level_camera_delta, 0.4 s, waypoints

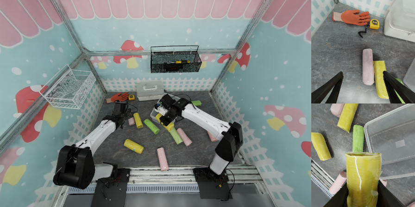R 57 636 348, -29 95 13, 68 10 72, 40. L -239 670 426, -12 75 65, 94 -12 32, 88. Camera 797, 0 78 62, 100 0 0

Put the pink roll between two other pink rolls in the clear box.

R504494552489478512484 L514503495484500492493
